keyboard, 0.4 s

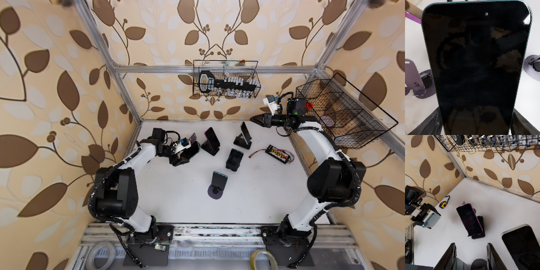R 261 507 526, -83 34 45, 56 48 67, 33. L -94 665 404, 73 65 20, 26 1 -97, 71. Camera 798, 0 77 64, 100 0 0

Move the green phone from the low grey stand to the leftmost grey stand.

L> d7 f1 w33 i1 l3 x15
